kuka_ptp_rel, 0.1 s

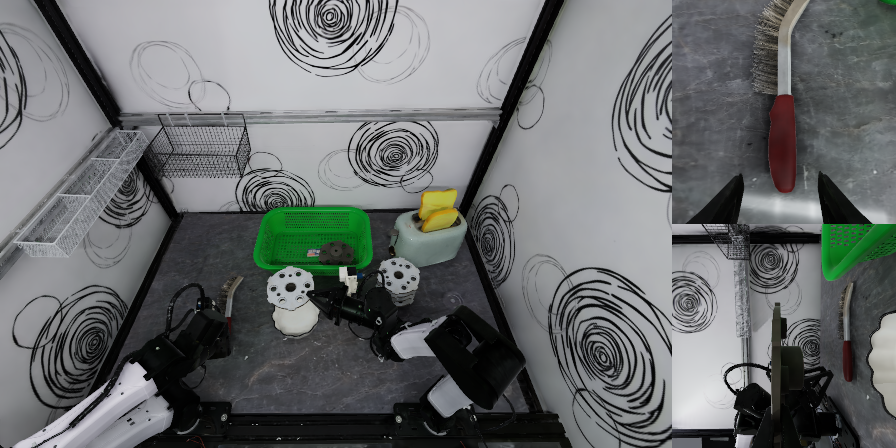R joints 39 86 21 67 -30 92, 239 2 186, 35 94 1, -1 2 -100, 6. L joints -35 36 23 -49 -22 -36, 175 263 72, 56 7 -82, 13 -99 1, 56. Camera -148 -69 882, 67 1 -74, 0 -100 -1

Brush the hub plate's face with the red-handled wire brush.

R: PTP_REL {A1 -0.02, A2 -0.07, A3 -0.03, A4 -0.09, A5 -0.03, A6 0.00}
R: GRIP(0.0)
L: GRIP(56.8)
